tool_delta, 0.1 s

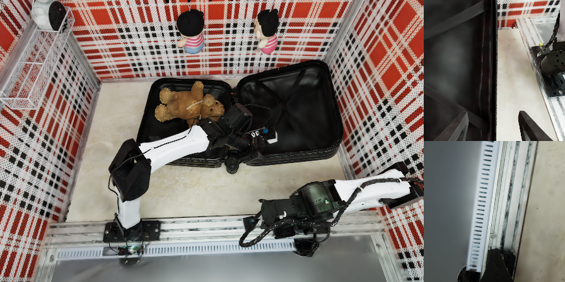R 161 788 147, -36 93 -8, -20 1 98, 0. L 169 736 384, 79 61 -6, -8 0 -100, 54. Camera 930, 0 86 50, 100 1 0

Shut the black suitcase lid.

R500500500 L533498515500503500499
